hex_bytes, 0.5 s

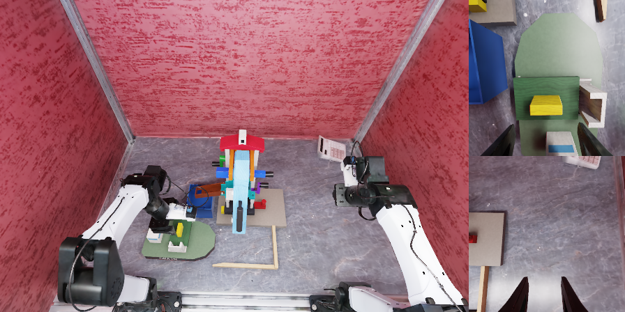R 351 673 404, 1 85 52, 100 0 -2, 33. L -204 781 352, 27 96 -1, -5 0 -100, 64. Camera 898, 0 76 65, 100 -1 0

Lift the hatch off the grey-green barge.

800800800800800800A8A80580C95A7F380080055F
